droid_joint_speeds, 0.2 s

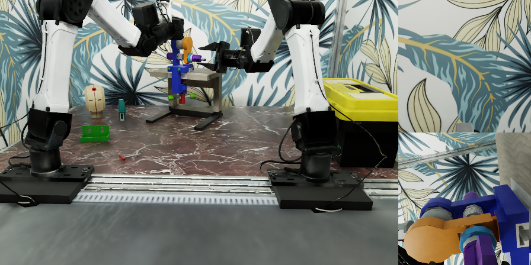R joints 16 114 70 47 -51 103, 474 -35 246, 40 92 3, -18 11 -98, 47. L joints -30 106 70 52 -6 2, 495 39 356, 88 -40 27, -41 -91 0, 14. Camera -658 -73 354, 95 4 -32, 4 -100 0

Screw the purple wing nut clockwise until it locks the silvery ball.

[-0.01, 0.00, 0.01, -0.02, -0.01, 0.00, 0.50, 0.00, 0.00, 0.00, 0.00, 0.00, 0.00, 1.00]
